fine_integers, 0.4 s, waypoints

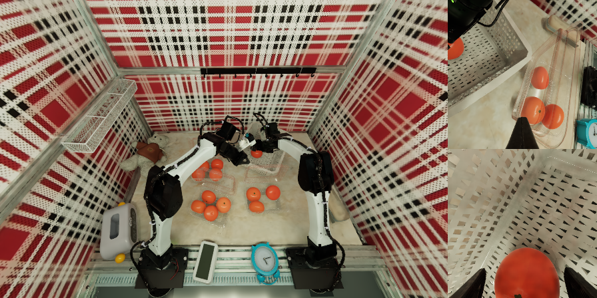R 558 -160 57, 45 27 -85, 7 -96 -27, 83. L 359 -56 200, 0 -73 -68, -85 -35 38, 0. Camera -51 54 796, 64 0 -77, -1 -100 0
55791,-16026,5729,-27753,-115,-6814,8317,35920,-5630,20034,20700,-11644,5043,0

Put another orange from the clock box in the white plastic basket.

51941,-17247,19366,-27374,-248,-7730,8358,35922,-5627,20046,20703,-11638,5044,0
